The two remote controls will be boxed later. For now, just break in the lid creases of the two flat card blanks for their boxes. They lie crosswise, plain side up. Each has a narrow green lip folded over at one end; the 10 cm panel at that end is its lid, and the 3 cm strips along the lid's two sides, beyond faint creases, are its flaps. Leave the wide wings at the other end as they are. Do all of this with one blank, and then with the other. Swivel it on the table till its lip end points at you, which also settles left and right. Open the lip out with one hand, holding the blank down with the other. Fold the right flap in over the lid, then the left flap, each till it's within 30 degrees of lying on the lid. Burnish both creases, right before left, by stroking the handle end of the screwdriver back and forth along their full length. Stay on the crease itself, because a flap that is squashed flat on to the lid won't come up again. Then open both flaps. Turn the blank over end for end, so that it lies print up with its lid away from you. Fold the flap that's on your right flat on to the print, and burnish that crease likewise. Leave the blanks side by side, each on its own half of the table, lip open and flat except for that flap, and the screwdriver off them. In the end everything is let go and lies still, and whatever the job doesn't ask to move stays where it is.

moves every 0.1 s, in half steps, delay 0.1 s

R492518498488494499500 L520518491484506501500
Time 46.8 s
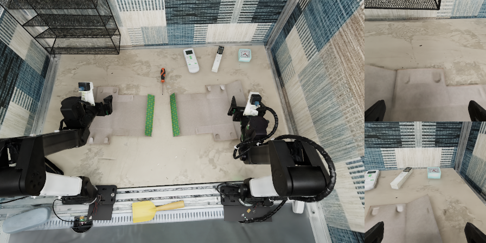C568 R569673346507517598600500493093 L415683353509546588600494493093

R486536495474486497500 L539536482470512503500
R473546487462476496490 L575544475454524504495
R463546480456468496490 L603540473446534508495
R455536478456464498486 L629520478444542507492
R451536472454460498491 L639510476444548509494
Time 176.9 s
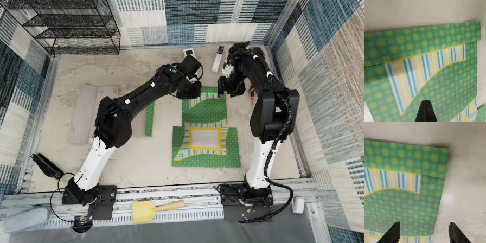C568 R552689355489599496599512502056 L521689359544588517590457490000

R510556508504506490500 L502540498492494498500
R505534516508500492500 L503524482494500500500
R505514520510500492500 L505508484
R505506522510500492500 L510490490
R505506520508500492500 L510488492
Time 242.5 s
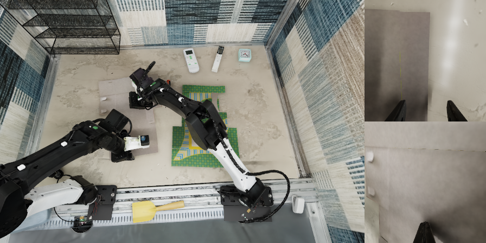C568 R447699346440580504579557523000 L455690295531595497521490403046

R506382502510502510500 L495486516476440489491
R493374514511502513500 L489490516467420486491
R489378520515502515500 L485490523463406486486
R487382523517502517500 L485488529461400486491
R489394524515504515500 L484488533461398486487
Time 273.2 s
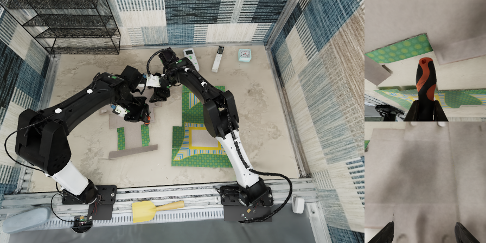C568 R467692359431572488483501599070 L469683323537592487521505598017

R502514508 L502492498
R502500506 L502492502
R500492506 L502494502
R500492504
R500494502
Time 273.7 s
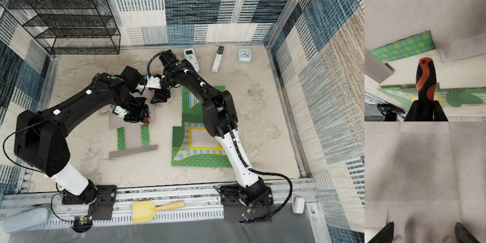C568 R467694360432572488484501599070 L469682322538592487521505598017

R500496500
R500498498
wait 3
R494514500 L490510506
R490530504500498502500 L480518509
R492536504 L478522507502498500490
R500540502 L480522507
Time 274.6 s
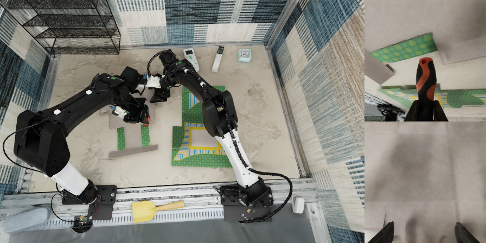C568 R466695361431572489484500599070 L468683322537592487520506598017

R506552492496500498500 L488520505
R511566486492500494500 L494514508
R527588473485502481500 L500514504502504500490
R544610464479504469500 L504516500
R552626456476504463500 L506516500498504502490
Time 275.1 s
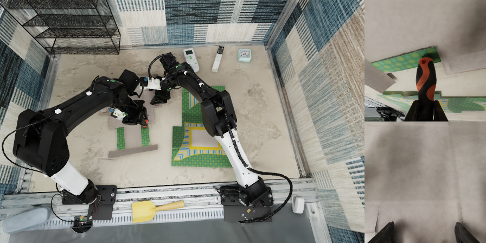C568 R466699361431571489484500599070 L467686321537592487520506598017

R562642449472504457500 L504518502
R575664437466504448500 L503518476492500504490
R587688428463506440500 L500520452486498505490
R596708418459506436500 L503520434488496503490
R606730409455506430500 L505520422490496504490
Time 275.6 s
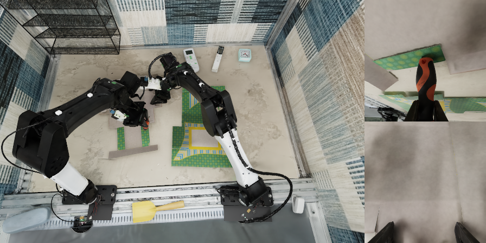C568 R466699361430571488484501599070 L468686318537592486520507598017

R598712416459506434500 L506520416492496504490
R589692426463504438500 L506520416492494506490
R591694428463506438500 L505518422494496506490
R593696426463506438500 L505518428496496506490
R591698426463506438500 L504514446502500504490
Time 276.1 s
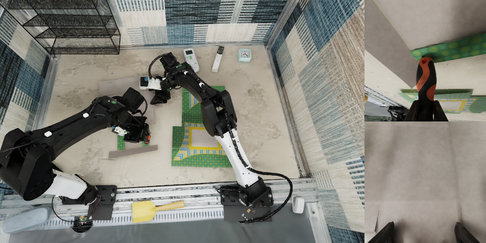C568 R466699361430570488484501599070 L471686302538591485521507598017

R591698424463504438500 L502510460504502502490
R589694426463504438500 L500500496504500502490
R591696426463506436500 L500488540506496500490
R591698424463506436500 L496508550508496504490
R591698426463506436500 L490534546506498506490
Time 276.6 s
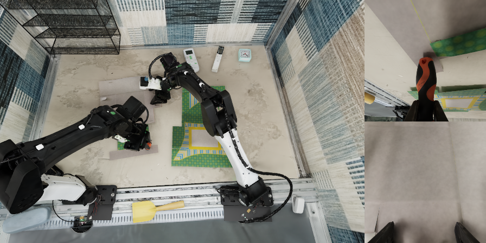C568 R466699361430570488484501599070 L472684300539591489521503598017

R593698426463506436500 L486540547508502510490
R593698426463506436500 L487528561512506509490
R593698426463506436500 L485516577512506507490
R593698426463506436500 L480518587508508506490
R593698426463506436500 L478518591506506506490
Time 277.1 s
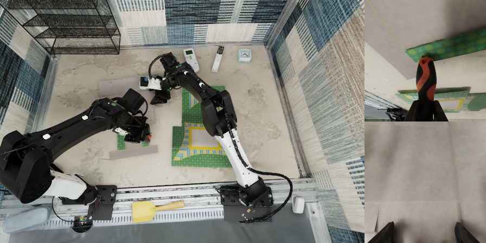C568 R466699361430570488484501599070 L470686309538592490520502598017

R593698426463506436500 L478518589502506506490
R593698426463506436500 L476518581500506506490
R593698426463506436500 L479518575496504504490
R593698426463506436500 L484514555492502504490
R593698426463506436500 L488512538488500501490
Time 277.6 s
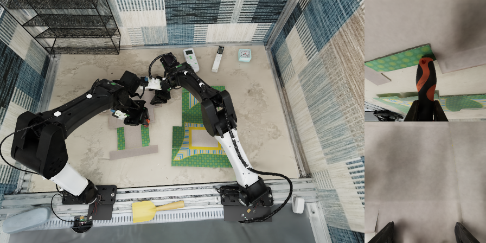C568 R466699361430570488484501599070 L467686325538592491520502598017

R593698428463506436500 L498498502492502502490
R593698426463506436500 L507486474494504500490
R593698426463506436500 L508498464494504502490
R593698426463506436500 L506510464494502502490
R593698426463506436500 L498520452488500503490
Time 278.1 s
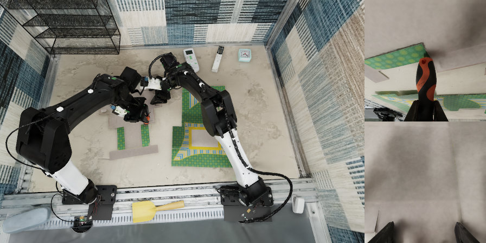C568 R466699361430570488484501599070 L468685323537592488521504598017

R593698426463506436500 L495526440482496505490
R593698426463506436500 L503518434488496503490
R593698426463506436500 L507518424490494504490
R593698426463506436500 L508518418492494504490
R593698426463506436500 L506520416492494506490
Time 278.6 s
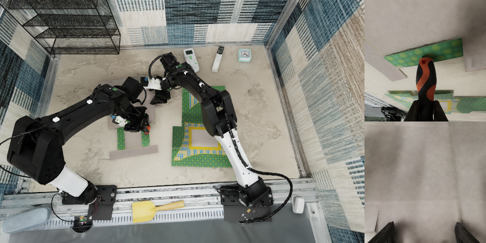C568 R466699361430570488484501599070 L470686311537592485520507598017

R593698426463506436500 L505518424494496504490
R593698426463506436500 L507516430498498504490
R593698426463506436500 L504512448502500504490
R593698426463506436500 L504508462506502502490
R593698426463506436500 L500500500504500502490
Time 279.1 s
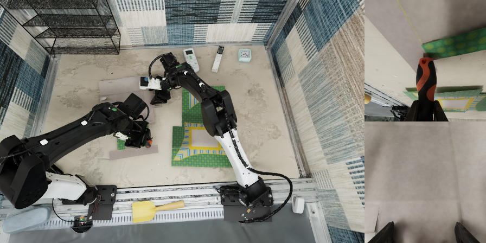C568 R466699361430570488484501599070 L472686297538591485523507597017

R593698426463506436500 L502488542510496500490
R593698426463506436500 L496508552510496504490
R593698426463506436500 L488534546508498508490
R593698426463506436500 L484540549508502510490
R593698426463506436500 L487528563512504509490
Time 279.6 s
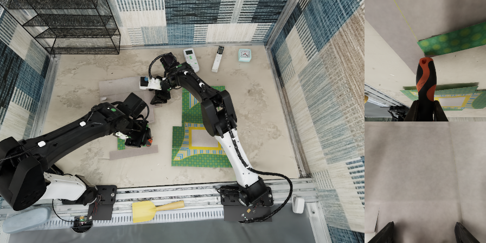C568 R466699361430570488484501599070 L472686301538592488520504598017

R593698426463506436500 L487516577510506504490
R593698426463506436500 L482516587508508506490
R593698426463506436500 L478518591504506506490
R593698426463506436500 L478518589504506506490
R581678436466504444500 L478518579498506506490
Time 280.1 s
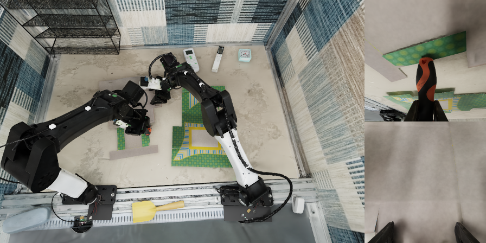C568 R466699361430570488484501599070 L470686316538592491520501598017

R569660443470504451500 L479518575496504504490
R534594465483502473500 L484514555492502502490
R501526488496498498500 L488512538490500502490
R492488500504498504500 L496498494488504501490
R485450511512498511500 L502486460488506501490
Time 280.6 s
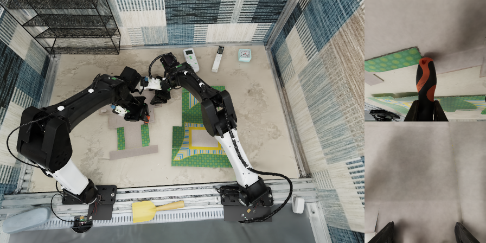C568 R466699361430570488484501599070 L468686326538592489519504598017

R498444506512500509500 L504462464492506502490
R508438500510500504500 L507438480502506498490
R504418498508506504500 L480450489500502498490
R494402500508510506500 L454474492498498500490
R489412487488536501493 L413488476490494504490
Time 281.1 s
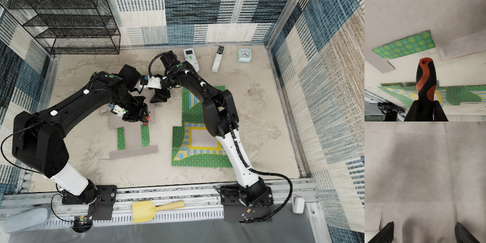C568 R466692361428569491486498599070 L467678322538592488520504598017

R485426477472558497493 L379492467484490505490
R479454439458566490485 L365486466484484505490
R466468412454564488488 L367480474488482503490
R473482429472534493493 L416490488494488502490
R486488463492508498500 L464502498496496502490
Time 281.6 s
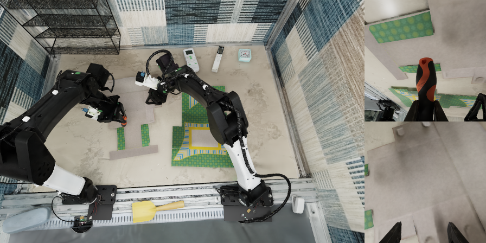C568 R463687347433574495518522596052 L442675321538592490503509600017

R498488496 L496510498
R508488504506498502500 L502510498
R504488502 L498510498
R502488500 L498510500
R500488498506498502500 L498510500
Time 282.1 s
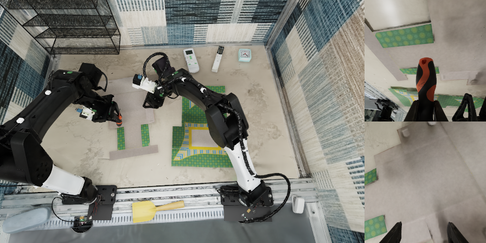C568 R464687348433574496518522596052 L442674321538592490504509600017

R500488498506498502500 L498510500
R500488498 L498510500
R500482502506498502500 L498508500
R498480504506498502500 L498504500
R498484504
R498492502
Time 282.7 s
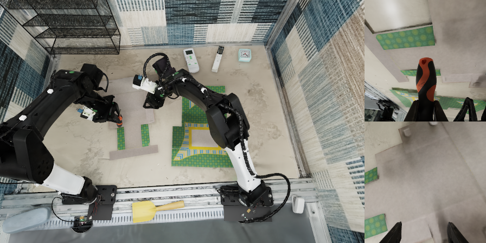C568 R464686347432574496517520596052 L442676320538592488505511599017

R500496502
hold
hold
hold
R491496470474534493488 L476520497500496500490
R485494435451568486488 L452540494498494500490
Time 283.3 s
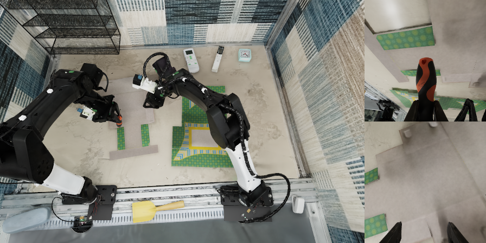C568 R465686347434575498524524594044 L441676320538592488505511599017

R482500405433586479482 L454548492498494500490
R473506389429590479488 L466548492498494500490
R475518393429590479482 L492528502
R487532397425592475488 L502514506504502500490
R490538405423596473484 L504506506
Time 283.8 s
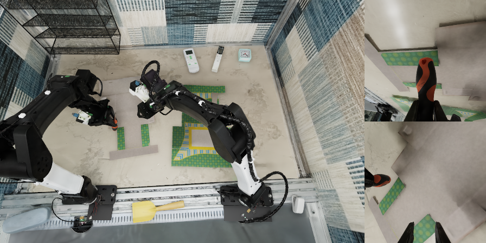C568 R459684327441581497562547562018 L436682319538592487502513599017

R490540407421600472491 L502504504
R492550416437578477488 L502504504
R493560426453554480493 L500504504
R502562454473528487500 L500504504
R505560478488512491500 L500504504
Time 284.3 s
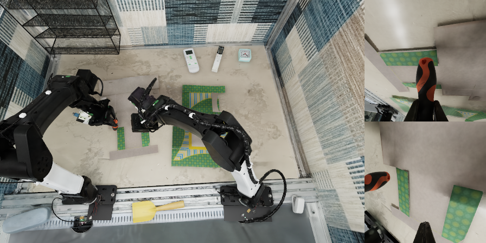C568 R456689313448585492584552516000 L436682319537592487502513599017

R506548494496504494500 L500504502
R504534498498502494500 L500504500
R504528498498502494500
R504530498496502494500 L500504496
R504530496496502494500 L500502496
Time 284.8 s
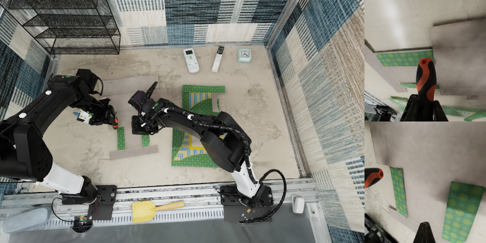C568 R457691312448585492584552515000 L436682320538592488502512599017

R504530496496502494500
R504530496496502494500
R504530496496502494500
R504528496496502496500
R504528496496502496500
R504526496496500496500
R504520494
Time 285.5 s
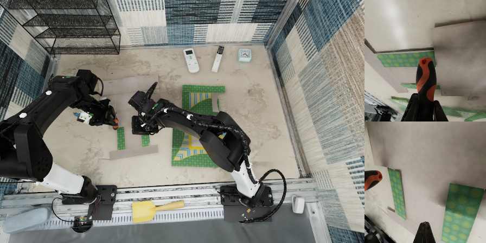C568 R457693313449586492585551514000 L436682320538592488502512599017

R504512496
hold
hold
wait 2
R496508492 L510508498
R493520486 L520514497
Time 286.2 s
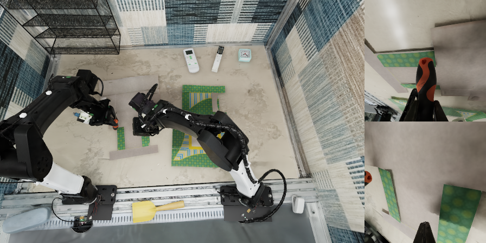C568 R457695312450586491585551513000 L437682320537592488503512599017

R496528490 L522518497
R498532498 L516516503
R506544498498500496500 L508514506
R514552495496502490500 L504514508
R549578480489502473500 L498514506
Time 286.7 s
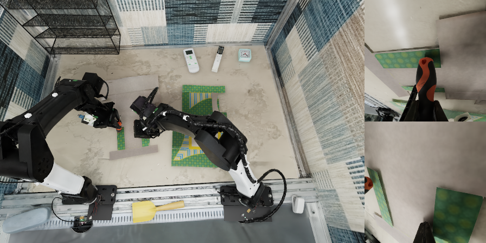C568 R457699311450586491585551513000 L439686318537592487505512599017

R586610464484504453500 L492512508500494500490
R600628452478504447500 L490510502496494500490
R617646443475504439500 L490510496494494502490
R602630451478504445500 L497512472488496501490
R588614458482502451500 L502514446482496503490
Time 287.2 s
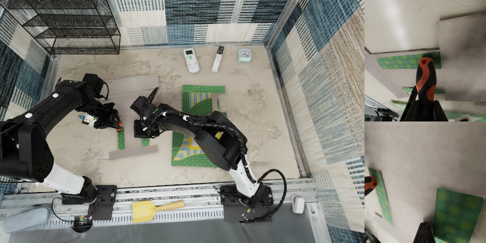C568 R457699311449586491585551513000 L439686318537592488504512599017

R588616458480504451500 L507516424482496503490
R590616458480504451500 L508516406482494503490
R590616458480504451500 L509516396482494503490
R590616458482502451500 L507516392480492503490
R590616458482502449500 L507518398482492503490
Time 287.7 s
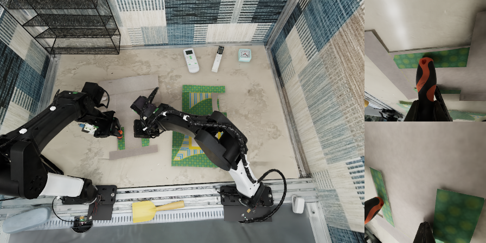C568 R457699311449585491584552513000 L442686305538592489504510599017

R590616458482502449500 L508518400484494503490
R590616458482504449500 L508514418486496503490
R590616458482504449500 L505512434490498504490
R590616458482504449500 L497500480492496504490
R590616458482502449500 L491488516498494502490
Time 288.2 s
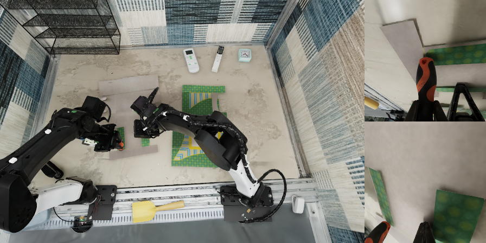C568 R457699311449585491584552513000 L444687296538592489505510599017

R590616458482502449500 L487506531500494504490
R590616458482502449500 L484524533504496504490
R590616458482504449500 L486520551510500504490
R590616458482504449500 L487512575518502505490
R590616458482502449500 L482512591516504505490
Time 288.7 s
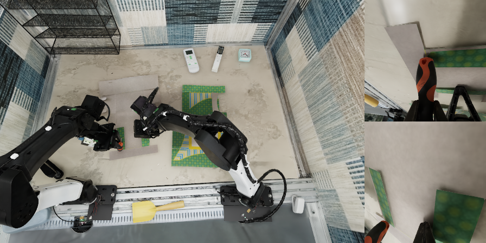C568 R457699311449585491584552513000 L443686298539591486503514599017

R590616458482502449500 L477512609518504505490
R590616458482502449500 L473512621520504507490
R590616458482504449500 L472512623520504507490
R590616458482504449500 L475512617518502507490
R590616458482504449500 L475512609514502505490
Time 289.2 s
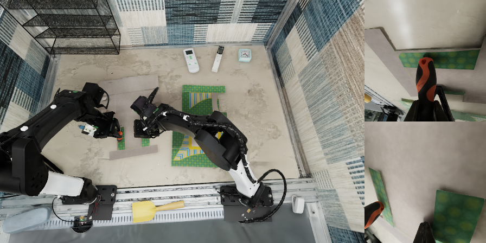C568 R457699311449585491584552513000 L441686312539591485503515599017

R590616458482502449500 L478510583508500504490
R590616458482502449500 L483508561502498502490
R590616458482502449500 L493498526504500502490
R590616458482502449500 L502488500506504502490
R590616458482502449500 L500498490506504502490
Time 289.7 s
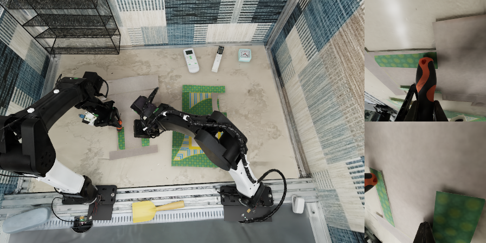C568 R457699311449585491584552513000 L439686320539591485502515599017

R590616458482504449500 L495508484504502504490
R590616458482502449500 L498512464496500504490
R590616458482502449500 L499514442486498503490
R590616458482502449500 L503516422484496503490
R590616458482502449500 L506516410484496503490
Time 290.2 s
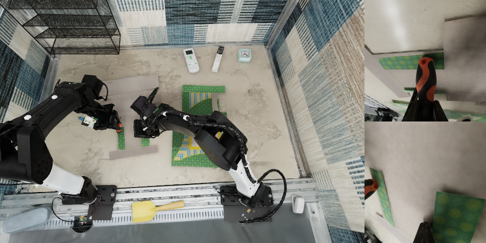C568 R457699311449585491584552513000 L439687315538592488504512599017

R592616458482502449500 L506516400482494505490
R592616458482502449500 L507516394480494505490
R592616458482502449500 L507516398482494505490
R592616458482502449500 L504518400484494505490
R592616458482502449500 L504514418488496503490
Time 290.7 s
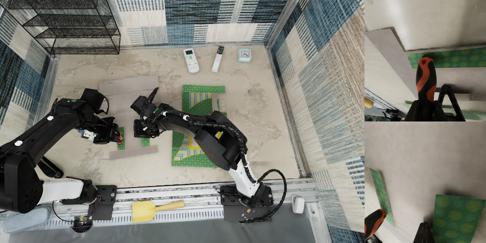C568 R457699311448585491584552513000 L442686301538592489505510599017

R592616458482502449500 L503512438492498504490
R590616458482502449500 L497500482494496502490
R592616458482502449500 L493488518498494502490
R592616458482502449500 L488504534500494504490
R592616458482502449500 L484524535504496504490
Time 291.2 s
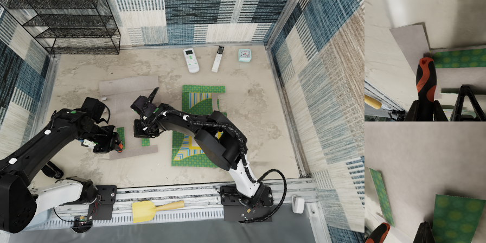C568 R457699311448585491584552513000 L443686297538592489504510599017

R592616458482502449500 L486520551510500504490
R592616458482502449500 L485512575518502505490
R590616458482502449500 L480512591516502507490
R592616458482502449500 L477512607518504507490
R592616458482502449500 L473512621520504507490
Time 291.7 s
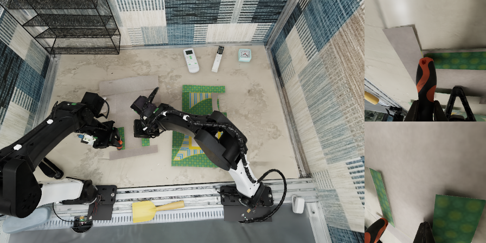C568 R457699311448585491584552513000 L441686303539591484503516599017

R592616458482502449500 L472512623520504507490
R592616458482502449500 L473512617518502505490
R592616458482502449500 L475512607514502505490
R592616458482502449500 L480510583508500504490
R592616456482502449500 L483506561502498502490
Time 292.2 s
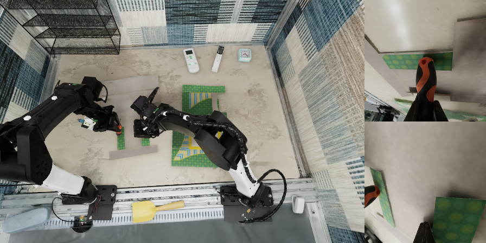C568 R457699311448585491584553513000 L439687319539591486503514599017

R574600463486502457500 L493494518500500502490
R557584469488502465500 L501484482496502502490
R515520487496498490500 L499462480500504504490
R474456503505496512500 L495438484504504504490
R492446498502498504500 L480436505512512511490
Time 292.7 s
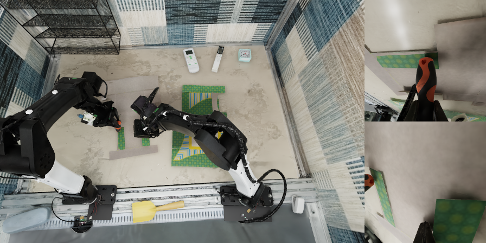C568 R457699311448585491584553513000 L438684318538591485503515599017

R510438492500500494500 L467440529521520517490
R500414500502500502500 L439462563541540534490
R486388509505500514500 L414478588556558549490
R480392509505500526500 L412496584554562550490
R482408505500500534500 L414504578552558548490
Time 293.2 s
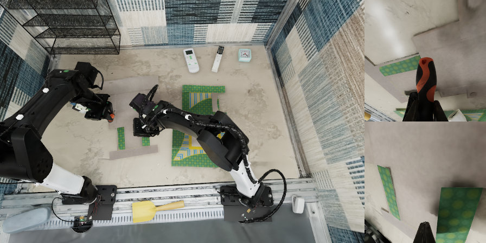C568 R457692312448585491584553513000 L430678327519598498526497597017

R490444498499500524500 L452498550533532527490
R496474492498500510500 L485492523516510509490
R494478496 L497486516510500500490
R494474500500498506500 L499484514508498500490
R494474500500498506500 L497484514508498500490
